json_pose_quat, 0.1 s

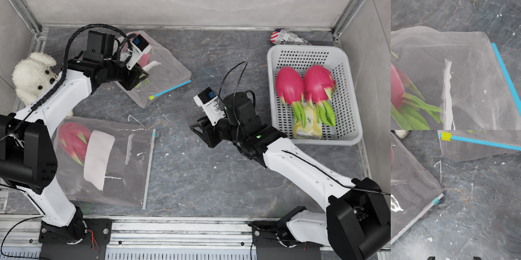R 284 -41 140, 37 70 -61, 69 -65 -32, 29. L 462 134 139, 48 -49 -73, -72 -70 0, 34. Camera -49 -31 909, 38 0 -92, 1 -100 1
{"right": {"position": [0.284, -0.041, 0.140], "rotation": [0.299, -0.848, -0.296, -0.323], "gripper": 0.029}, "left": {"position": [0.462, 0.134, 0.139], "rotation": [0.141, 0.857, -0.364, 0.337], "gripper": 0.034}}

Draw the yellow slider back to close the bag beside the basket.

{"right": {"gripper": 0.030}, "left": {"position": [0.462, 0.132, 0.150], "rotation": [0.152, 0.852, -0.365, 0.345], "gripper": 0.036}}
